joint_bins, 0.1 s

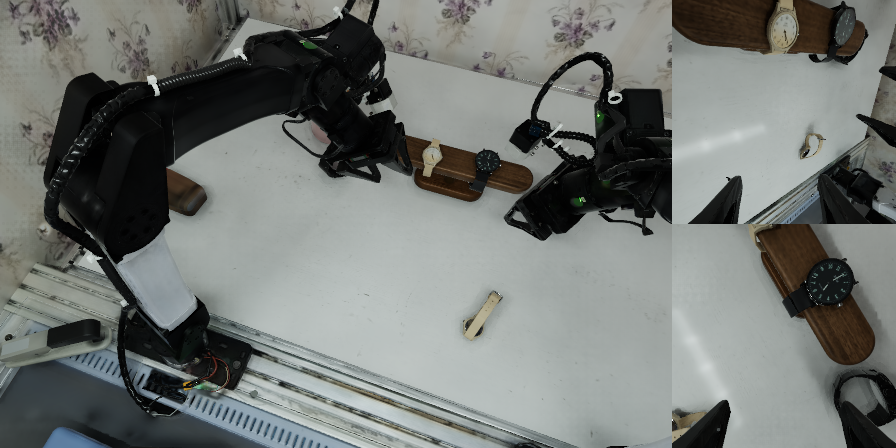R joints 17 97 74 -46 -17 -38, 349 -132 125, 26 40 -88, 87 -50 3, 79. L joints -22 96 77 -50 33 -31, 317 79 153, 9 -61 -79, 3 -79 61, 56. Camera -100 14 714, 47 17 -87, 33 -94 -1

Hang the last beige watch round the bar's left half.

132 125 126 124 134 145 184 134 122 116 135 145 129 160
